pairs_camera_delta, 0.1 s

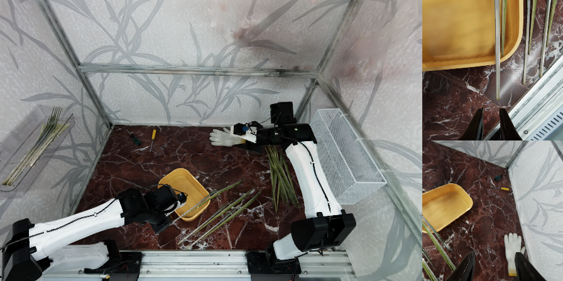R 94 -4 710, -76 7 65, 12 -96 24, 44. L -176 305 743, 15 50 85, 60 64 -48, 20. Camera 895, 3 -64 -77

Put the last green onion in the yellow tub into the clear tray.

R: position x=-18 y=-2 z=-20 rotation rx=+0.6 ry=-6.4 rz=-1.8 grip=+1 | L: position x=+10 y=+9 z=+11 rotation rx=-0.2 ry=+0.4 rz=-2.0 grip=+1
